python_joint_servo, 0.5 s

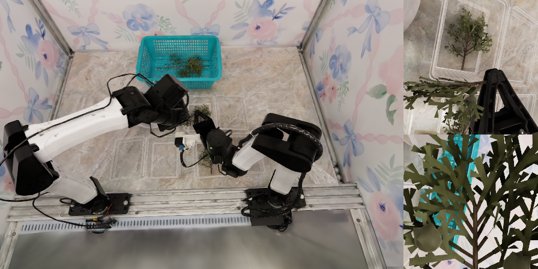R joints 60 97 20 72 40 -99, 278 -44 136, 94 33 -8, 0 23 97, 7. L joints -55 85 73 -46 -8 -70, 235 7 187, 40 -37 -84, 19 -86 47, 25. Camera -169 -39 838, 46 -2 -89, -4 -100 0
right.servo_j([1.044, 1.691, 0.345, 1.254, 0.696, -1.729])
right.gripper.move(0.007)
left.servo_j([-0.956, 1.483, 1.281, -0.797, -0.135, -1.224])
left.gripper.move(0.025)

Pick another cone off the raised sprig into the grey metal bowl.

right.gripper.move(0.000)
left.servo_j([-0.965, 1.524, 1.223, -0.678, -0.171, -1.292])
left.gripper.move(0.024)
